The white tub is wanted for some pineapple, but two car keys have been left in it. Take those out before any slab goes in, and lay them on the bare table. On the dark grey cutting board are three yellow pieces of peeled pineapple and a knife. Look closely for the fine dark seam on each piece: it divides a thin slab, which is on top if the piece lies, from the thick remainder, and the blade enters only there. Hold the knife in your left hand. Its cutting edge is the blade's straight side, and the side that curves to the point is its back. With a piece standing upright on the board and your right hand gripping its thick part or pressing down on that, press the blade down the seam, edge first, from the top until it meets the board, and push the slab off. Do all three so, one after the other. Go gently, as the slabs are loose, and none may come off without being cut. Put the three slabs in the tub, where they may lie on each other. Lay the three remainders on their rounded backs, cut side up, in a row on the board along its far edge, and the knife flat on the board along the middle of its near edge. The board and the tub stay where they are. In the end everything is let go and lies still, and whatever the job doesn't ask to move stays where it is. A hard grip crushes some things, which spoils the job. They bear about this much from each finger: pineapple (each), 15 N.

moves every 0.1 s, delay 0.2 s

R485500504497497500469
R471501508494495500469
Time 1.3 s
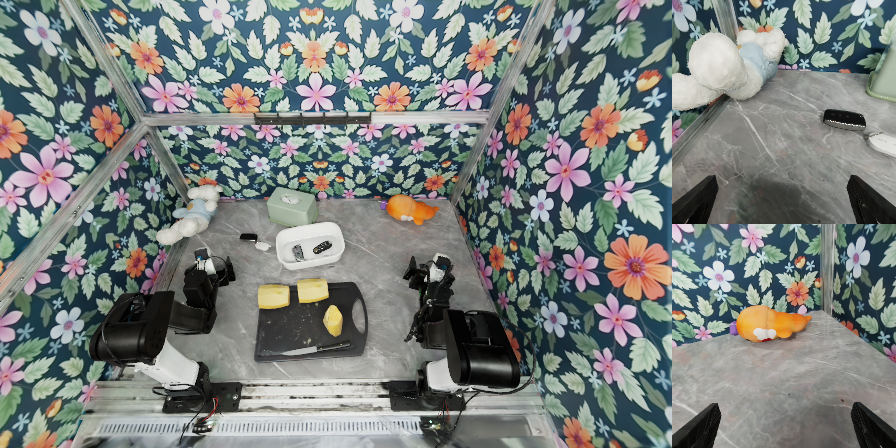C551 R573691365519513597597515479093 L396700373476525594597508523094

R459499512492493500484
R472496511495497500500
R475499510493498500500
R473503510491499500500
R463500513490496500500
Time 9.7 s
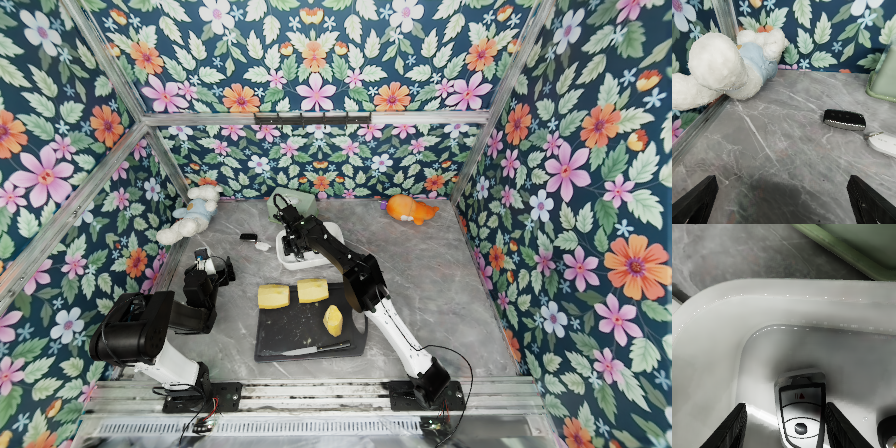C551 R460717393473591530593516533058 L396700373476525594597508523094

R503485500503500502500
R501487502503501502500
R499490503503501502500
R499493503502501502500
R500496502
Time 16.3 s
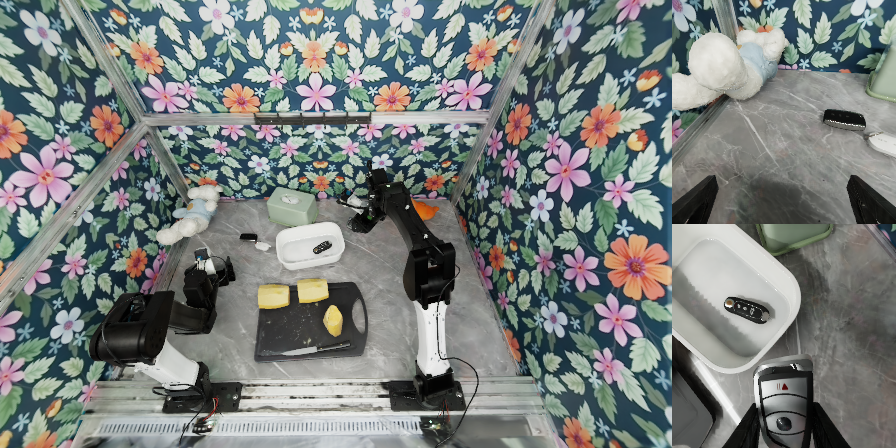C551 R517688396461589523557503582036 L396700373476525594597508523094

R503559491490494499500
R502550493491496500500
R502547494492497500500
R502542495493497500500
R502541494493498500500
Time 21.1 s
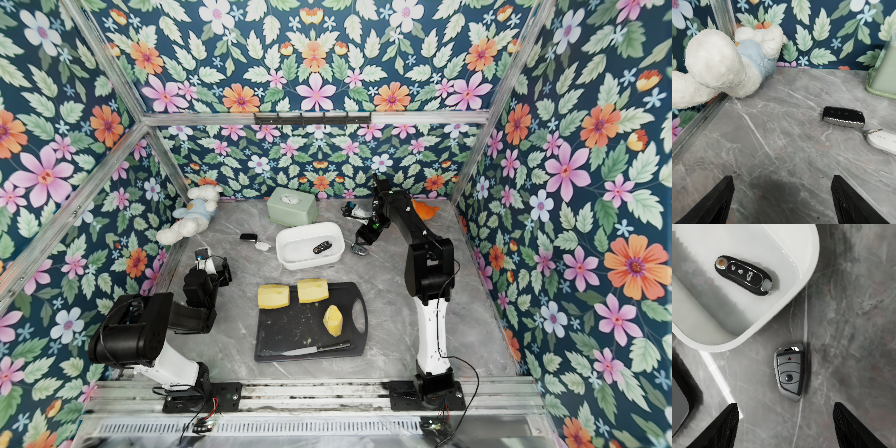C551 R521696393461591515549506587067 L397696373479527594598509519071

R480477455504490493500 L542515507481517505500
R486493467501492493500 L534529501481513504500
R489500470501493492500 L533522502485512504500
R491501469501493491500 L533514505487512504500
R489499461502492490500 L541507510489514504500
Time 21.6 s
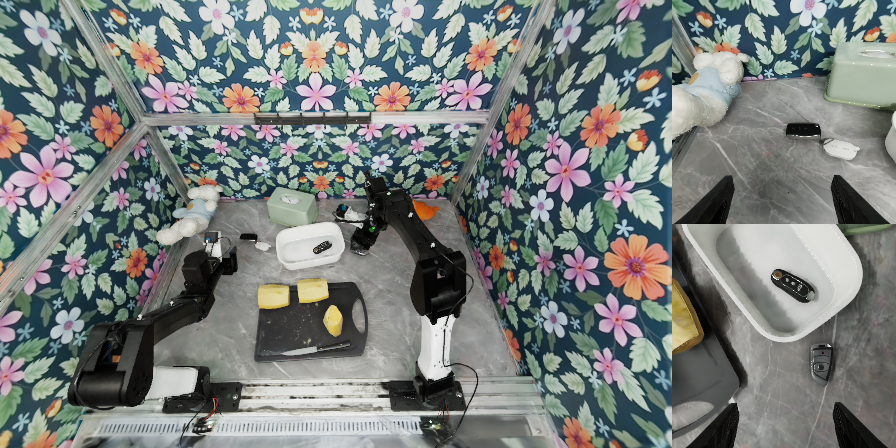C551 R515686380461591516540502592067 L408689377494533594599513502071

R488492471504493493500 L532504508492511503500
R489491471504493493500 L531506507491511503500
R491494470504493492500 L532509506490512504500
R489498462503492490500 L540507509489514504500
R490497470503493492500 L531505506491512503500
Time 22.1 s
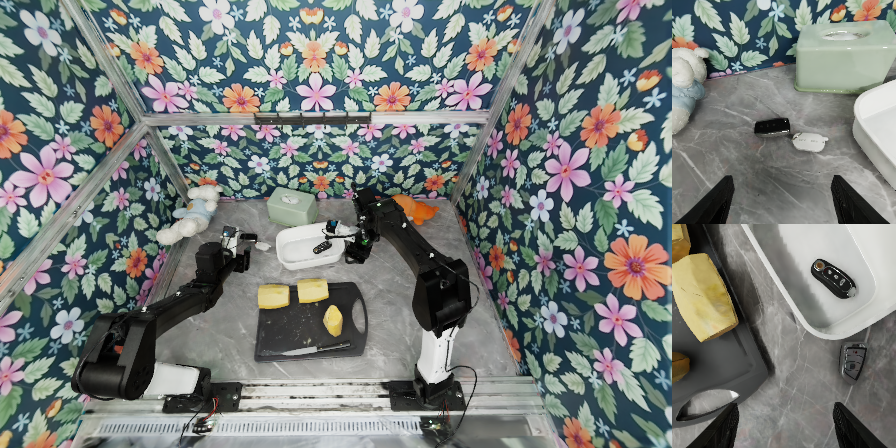C551 R510687365468594511531499595067 L422690382506544590598517485071

R490495471503494493500 L531506505491512503500
R492496469503495492500 L533508505490512504500
R491498462502494490500 L541507508489515504500
R492497469502495492500 L532506505491512503500
R493496470502495493500 L530507503491512503500
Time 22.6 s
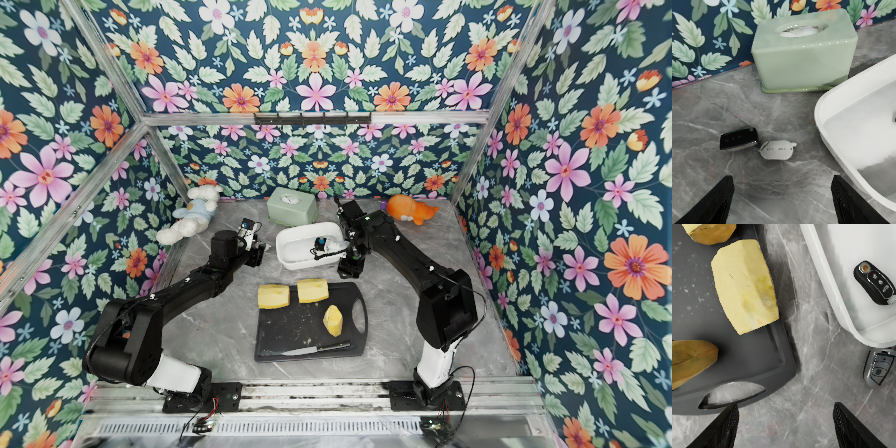C551 R504687353473596509520496598067 L434690385516551584594518471071

R495498468502496492500 L532508503490512504500
R492498461502495490500 L540507506489515504500
R493497468502496492500 L532506504491512503500
R495497469502496492500 L531508502491512504500
R496499468502496491500 L532509501490513504500
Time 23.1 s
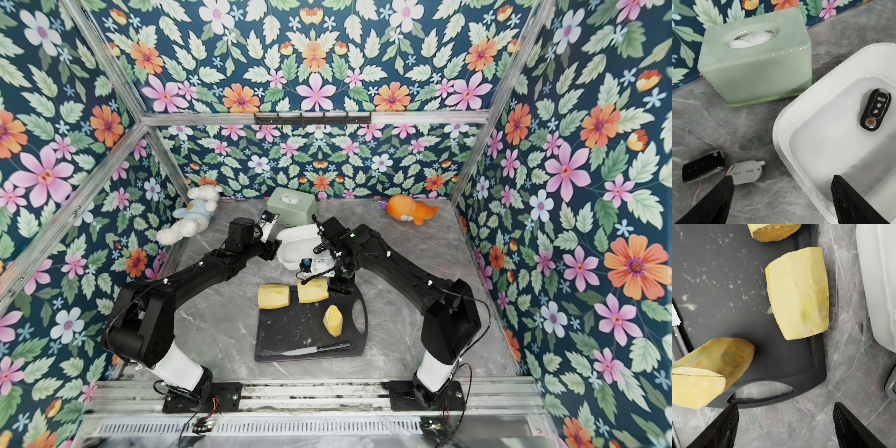C551 R497687339479598507508495600067 L447690390526559576588518456071

R494499462502495490500 L540508505489515504500
R495498469502496492500 L531508501491512503500
R497497470502497492500 L531508500490513504500
R497497469503497492500 L533510499489514504500
R493497462503495491500 L540508504488515505500
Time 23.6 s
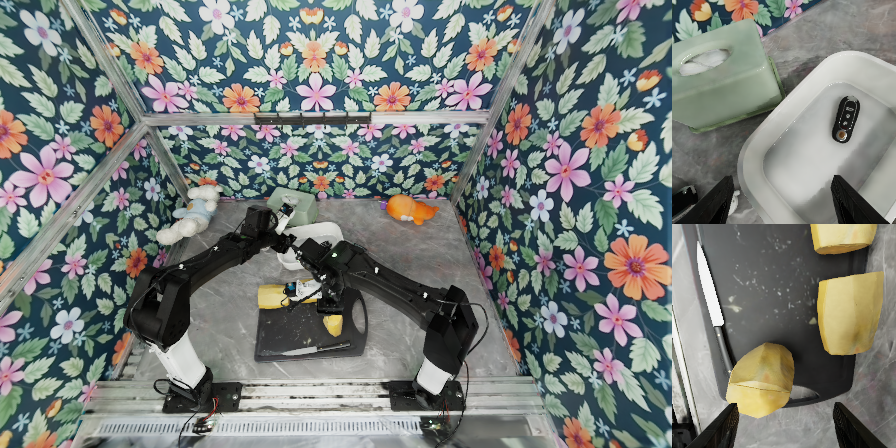C551 R492687325486599505497495600067 L459690394534566567580517443071

R495497470503496493500 L531510499490512504500
R496498472502497492500 L531511496489513504500
R495500472503497491500 L532512496487514504500
R492502468503496490500 L537510501488515504500
R492503474502496492500 L531512497489513504500
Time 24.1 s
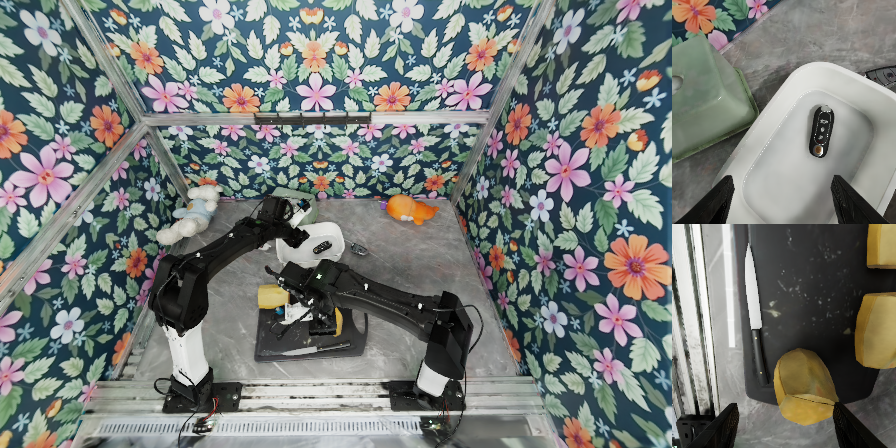C551 R488688312493600504488495599067 L472690398540572556571514431071

R497511487502499491500 L523518490489511504500
R501515497502501491500 L516521489489510504500
R501518500502501492500 L514520492490509503500
R501517499502501492500 L513519493491508503500
R501515498502500494500 L512517492492507502500
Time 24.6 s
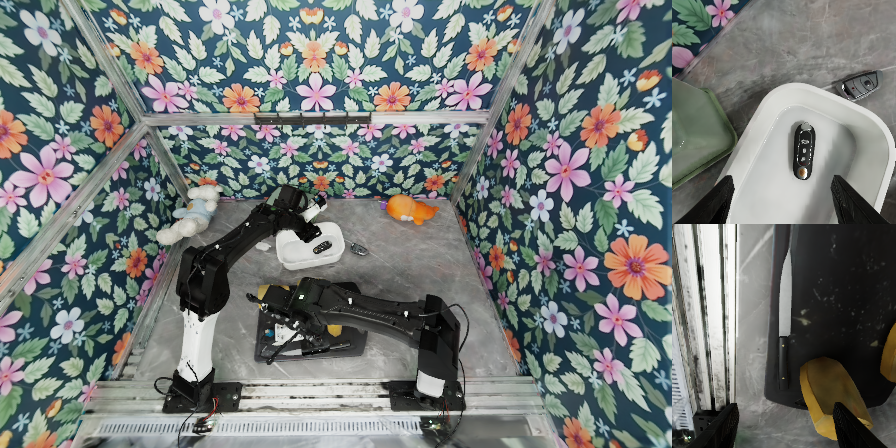C551 R485691303501600502482498598067 L483691401544577545561511422071

R501515498502500494500 L511514492493507502500
R502515499502500494500 L511513492494506502500
R502515499502499494500 L510512493494506501500
R502514499502499494500 L510513493494506501500
R502514499502499494500 L509513493494506501500
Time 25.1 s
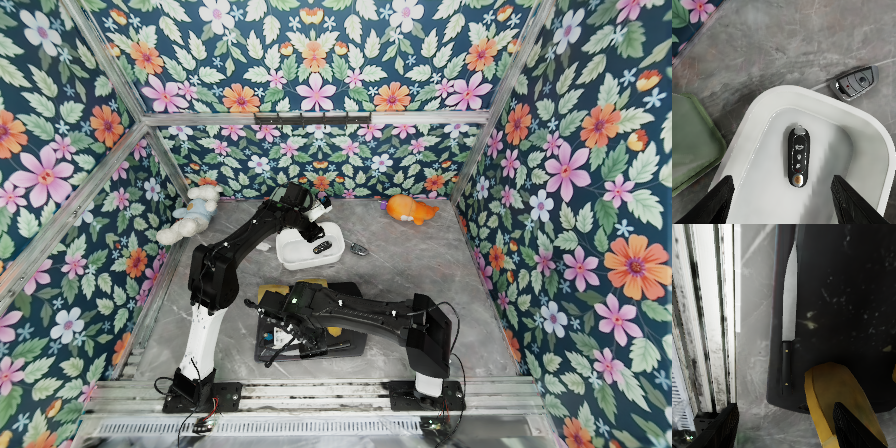C551 R485695302505600501482500598067 L486694401545580539557509418071

R502511499502499495500 L508512493495505501500
R502508500502500496500 L506511492495504501500
R503506500502500496500 L505510492496503501500
R503505500503500496500 L505508493496503500500
R503505501503500496500 L505508493497503500500
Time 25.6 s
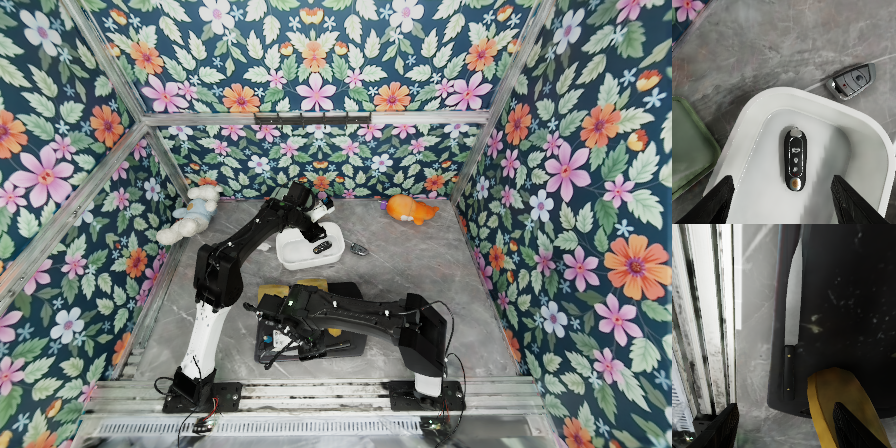C551 R484698301507600500482501598067 L487695401545581537554507416071

R503505501503500496500 L505509494497503500500
R503505501502500497500 L504508495497502500500
R503503501 L503507496497501500500
R503501500 L501503498
hold
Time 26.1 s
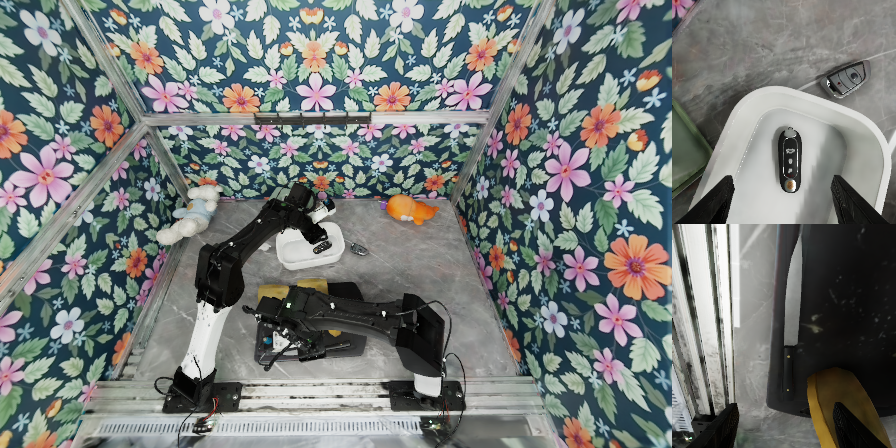C551 R485699301510600502482499598067 L488698400546583533553505415071

L500496501
L500497501
hold
hold
hold
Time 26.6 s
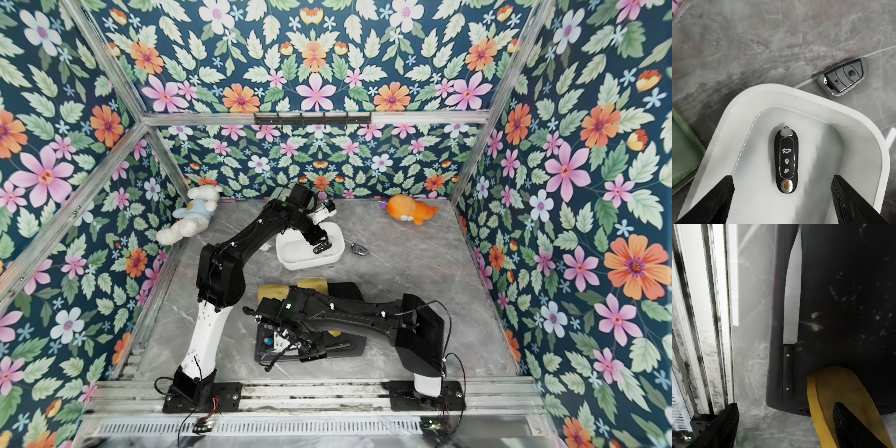C551 R485699302510599503482499598067 L489698400546583532552504415071

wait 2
L500514499496500504500
L501528498491499508500
L501535498490499510500
L497544493490499510500
L493543490491498509500
L492534493494498507500
L493527497496498505500
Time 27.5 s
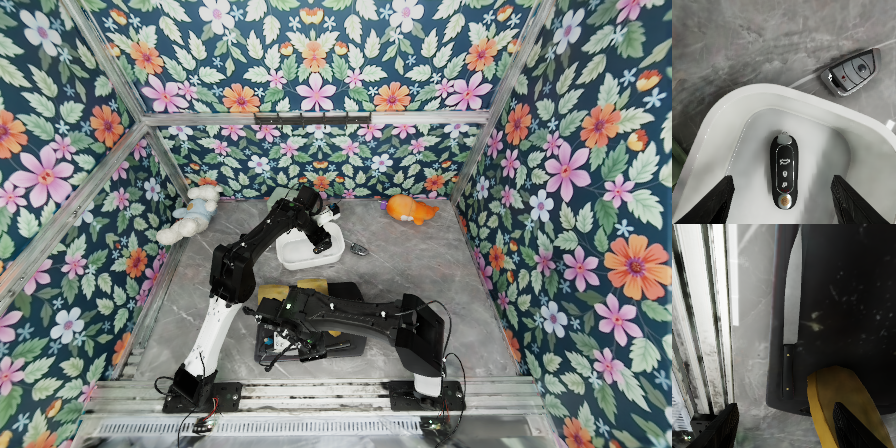C551 R485699302510599503482499598067 L491705400542587526552501414071

L494528497497498504500
L495528498497498504500
L496526499498498504500
L497521501500498503500
L497521501
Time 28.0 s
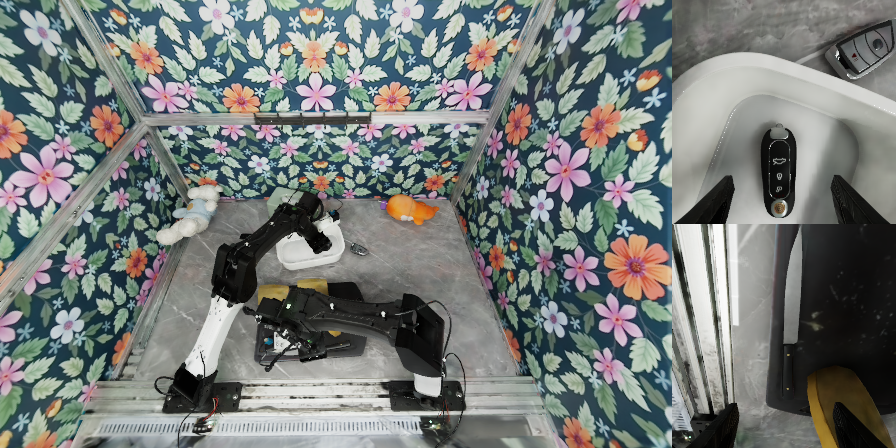C551 R485699301510599503482499598067 L490712399539589523552499415071

L497522500
L497517501
L498514501
L497513500
L497511500
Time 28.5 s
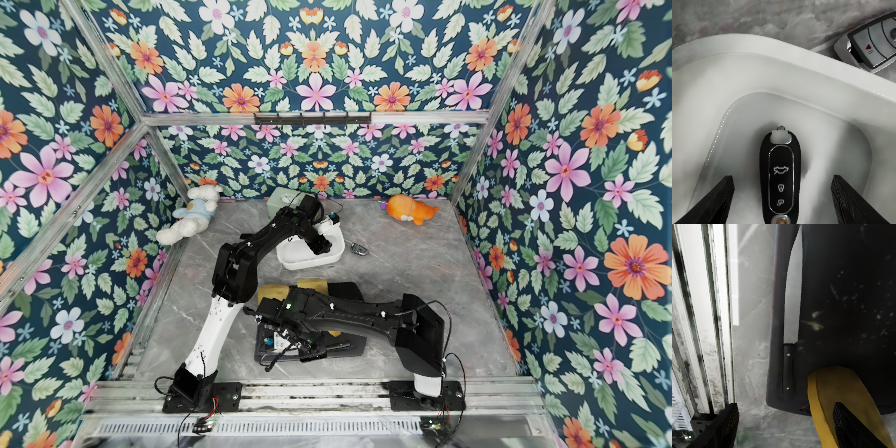C551 R485699301510599503482499598067 L490716399539589523552499415071

L497511499
L497511499
L497511499
L497510499
L498507499
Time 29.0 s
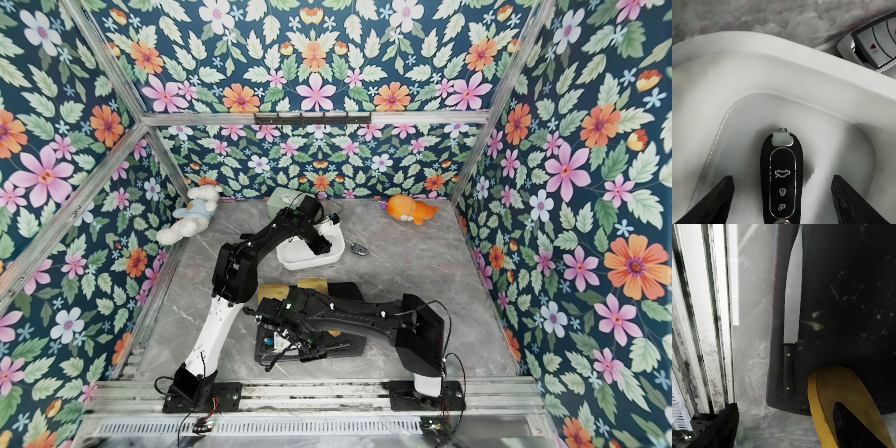C551 R485699301510599503482499598067 L490717399539589524553500415071

L498506499
L499504500
hold
hold
hold
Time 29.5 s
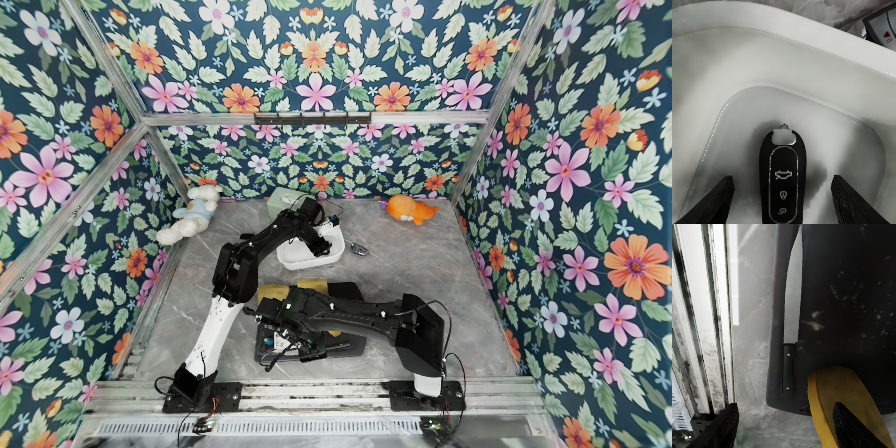C551 R485699301510599503482499598067 L489719399536590524553501415071

L500498500
L500498500
L500498500
L500498500
L500498500
L500498500
L500498500
L500498500
hold
L500498500
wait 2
L500498500500501500495
L500498500500501500495
L500498500500501500490
L500498500500500500490
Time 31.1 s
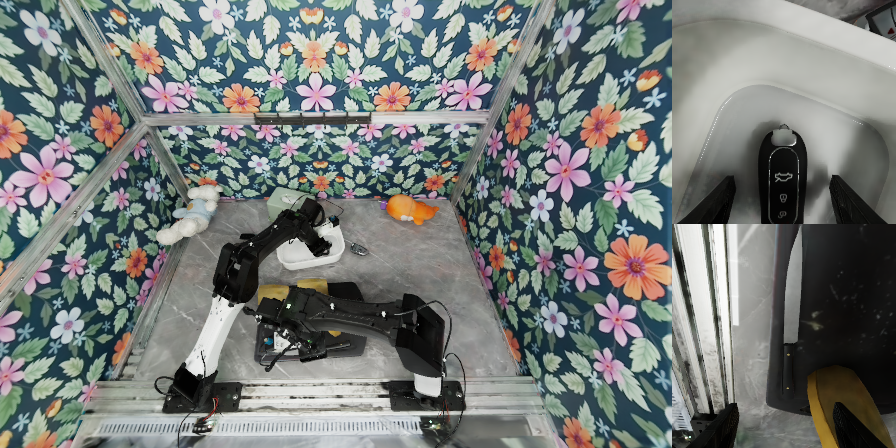C551 R485699301510599503482499598067 L489719399536590524553501415068

L500498500500500500490
L500498500500500499490
L500498500500500499490
L501498501500500500490
L501498500500500500490
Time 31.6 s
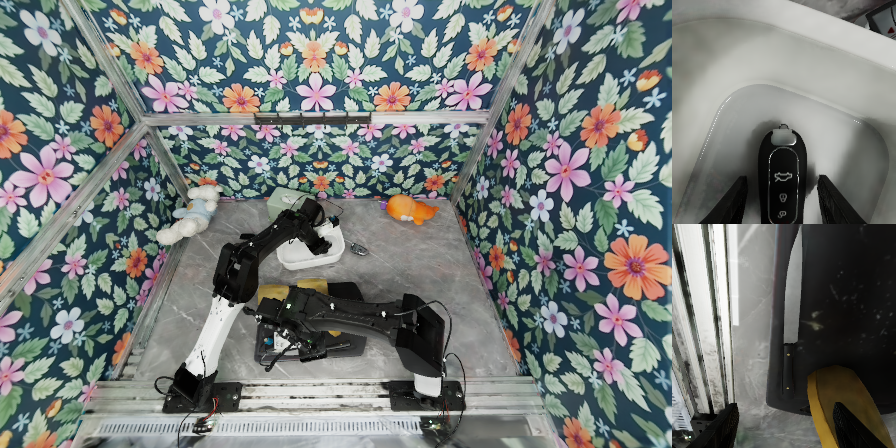C551 R485699301510599503482499598067 L489719399536590523553500415048

L501498501500500499490
L500500500500500500490
L500501500500500500490
L501501500500500500490
L500501500500500500490
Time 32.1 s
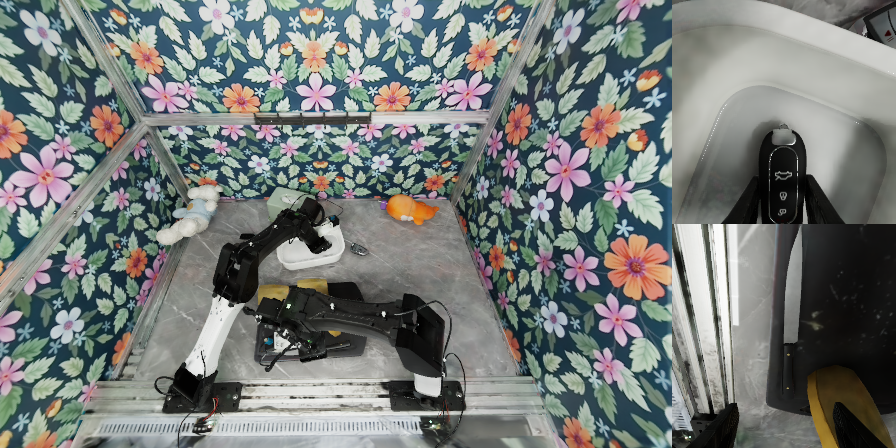C551 R485699301510599503482499598067 L489719399536590524553500415030

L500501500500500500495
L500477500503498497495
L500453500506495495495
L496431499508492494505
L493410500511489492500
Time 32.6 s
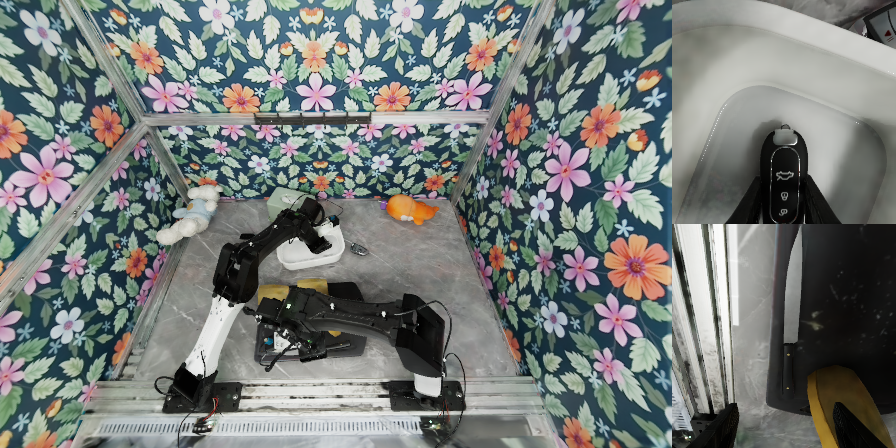C551 R485699301510599503482499598067 L489718398536590523554500416030

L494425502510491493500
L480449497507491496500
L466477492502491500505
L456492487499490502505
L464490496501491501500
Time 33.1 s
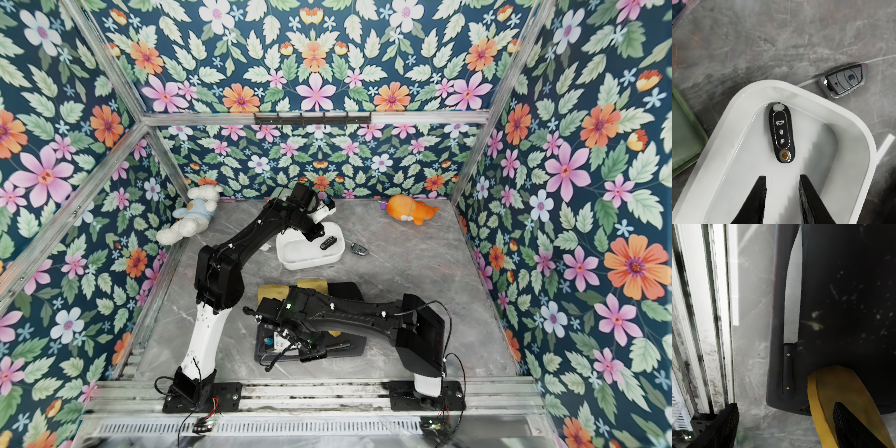C551 R485699301510599503482499598067 L487695397542584534560503420025

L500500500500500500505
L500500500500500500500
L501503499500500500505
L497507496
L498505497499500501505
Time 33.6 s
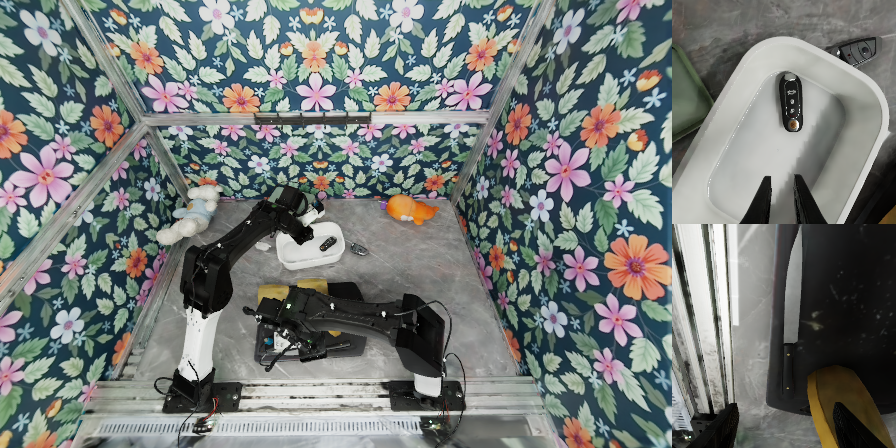C551 R485699301510599503482499598067 L479696394538587533564501423017

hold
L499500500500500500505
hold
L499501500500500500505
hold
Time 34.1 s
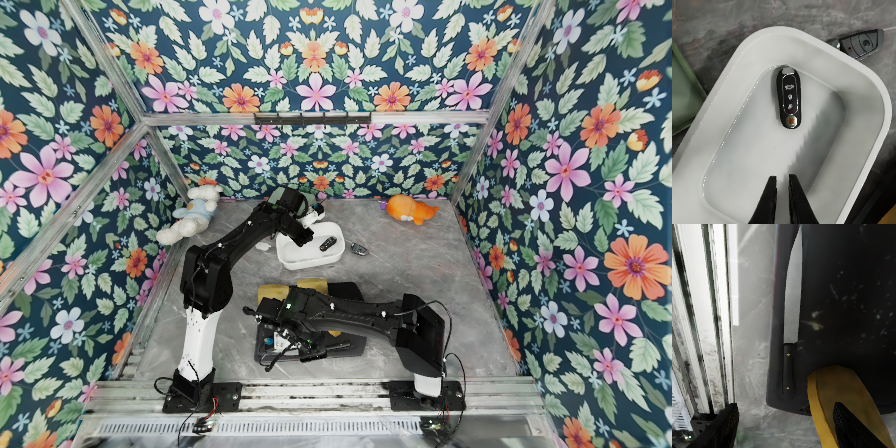C551 R485699301510599503482499598067 L478698393538587531564500423010

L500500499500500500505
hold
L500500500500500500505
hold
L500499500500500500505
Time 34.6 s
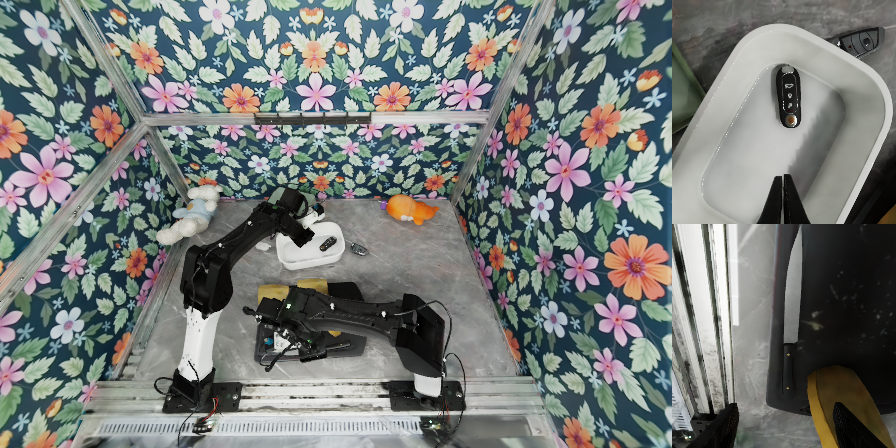C551 R485699301510599503482499598067 L478698393537587531564500423002

hold
hold
L513501508500498500540
L525503516500497500540
L526505518500496500540
L529515516498496502523
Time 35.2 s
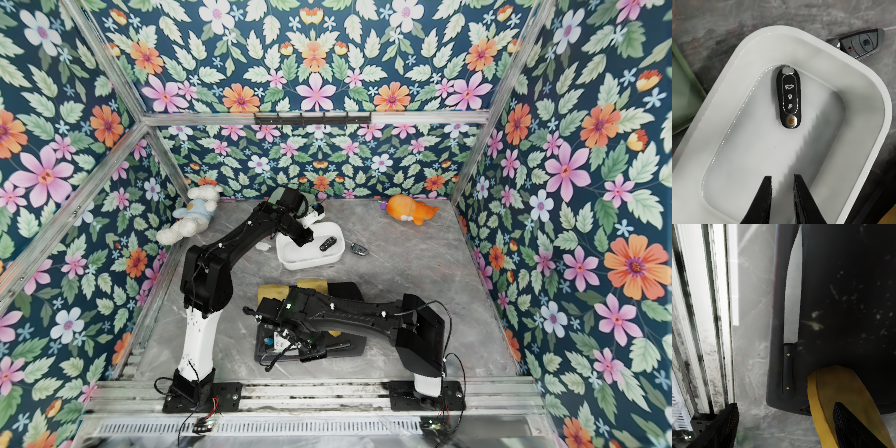C551 R485699301510599503482499598067 L480697395538587532564500424028

L528522514496494504514
L521518514497494503500
L513530508497494504500
L505538501496495504500
L503537504497496504500
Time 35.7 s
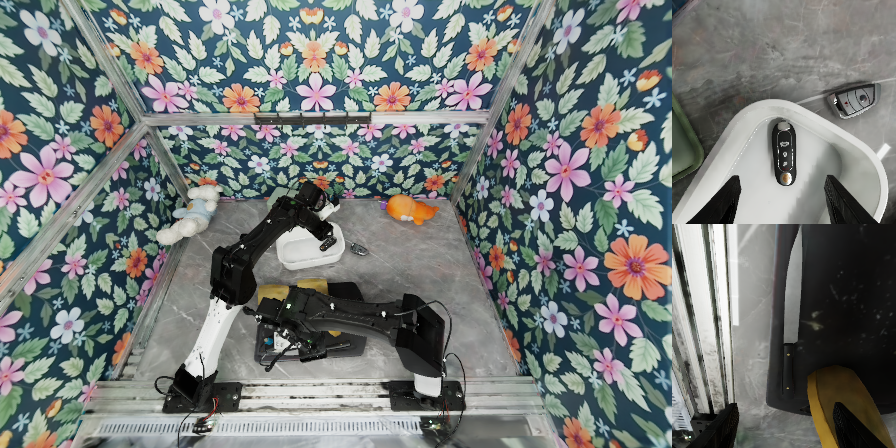C551 R485699301510599503482499598067 L493699403539585535566500425062

L502539504498497503500
L502538504499497503500
L502533503500498502500
L503525504
L503521505
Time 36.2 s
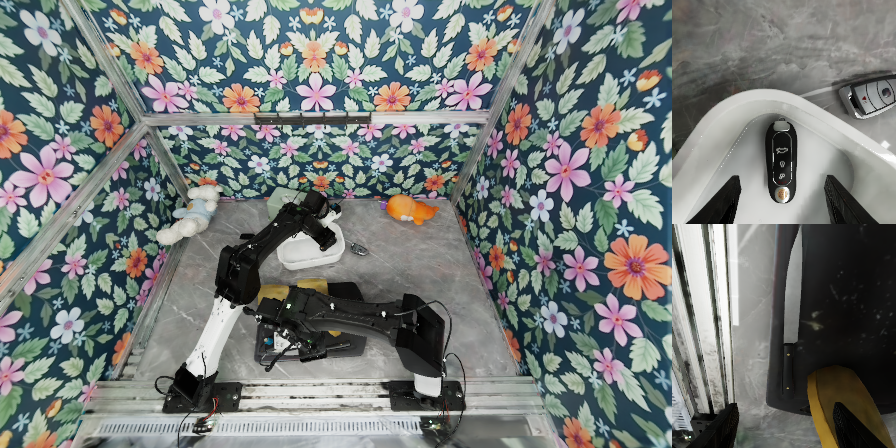C551 R485699301510599503482499598067 L493709402536587532568499427062

L503520504
L502520503
L501521502
L501521502
L501520502
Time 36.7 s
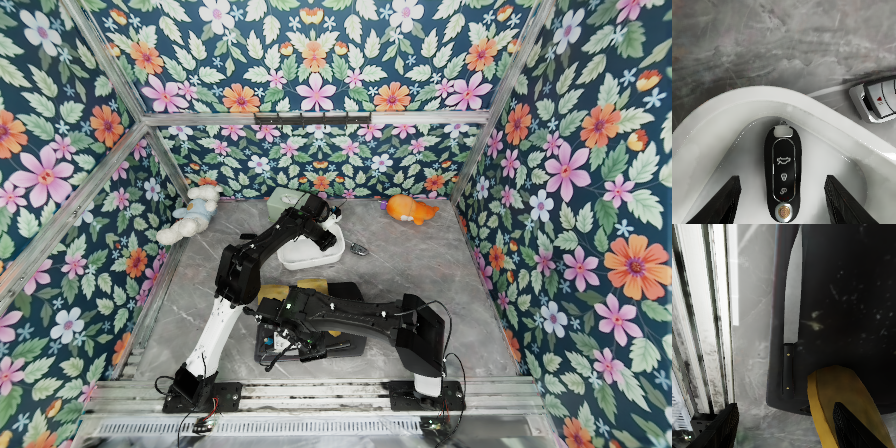C551 R485699301510599503482499598067 L493714403537587533568499427062

L501518502
L501517501
L501515501
L500515500499498502500
L500516500499498502500
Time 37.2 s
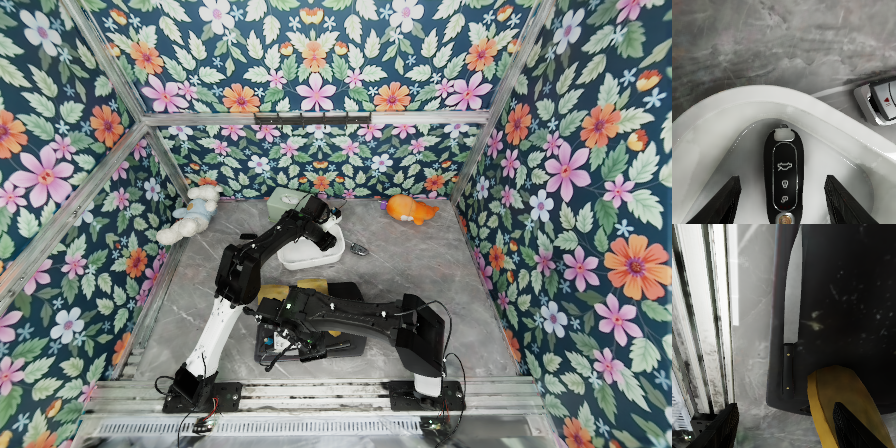C551 R485699301510599503482499598067 L494715404537586534568500427062

L500514499
L500510499
L499504500
hold
L500498501
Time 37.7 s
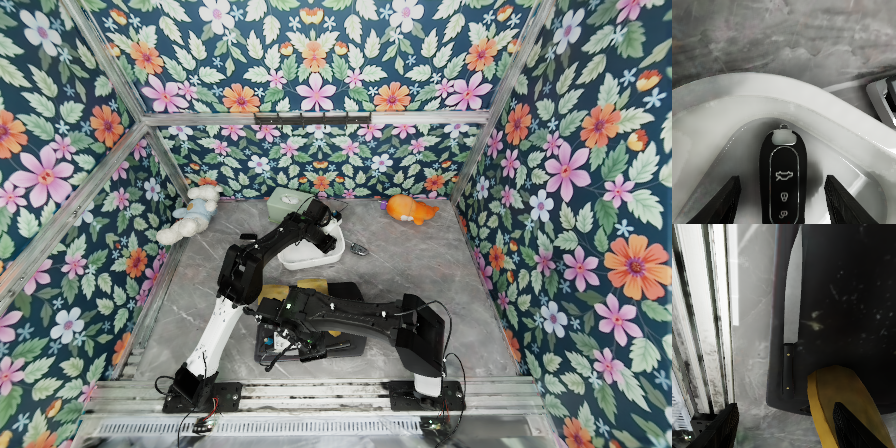C551 R485699301510599503482499598067 L494719403535587534569500428062

L500498501
hold
hold
hold
hold
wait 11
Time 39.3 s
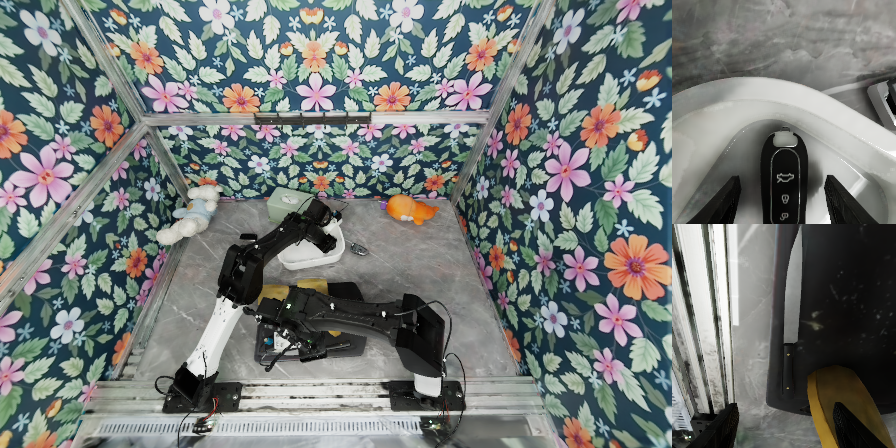C551 R485699301510599503482499598067 L494719404535587534569500428062

hold
L499501500500500500460
L500502500500500500460
L500502500500500500475
L500502500500500500489
L500502500500500500490
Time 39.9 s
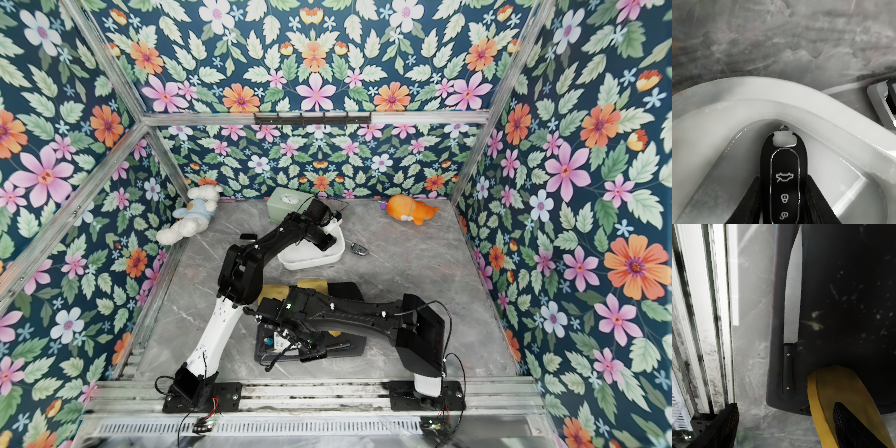C551 R485699301510599503482499598067 L494719404535587534569500428030

L500502500500500500490
L499502500
L499502500
L500502500
L500502499
L500502500
L500502500
L499502499
L500502499
L499502499
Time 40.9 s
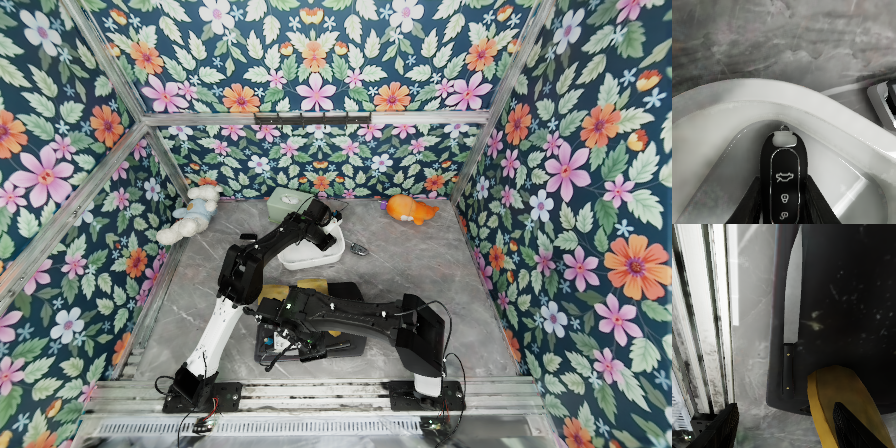C551 R485699301510599503482499598067 L494719404535587535569501428030

L499502498
L499502498
L499502498
L499502498
L499502498
L499479498502500499490
L499456498506500496490
L497434498509500494490
L496412499512500492490
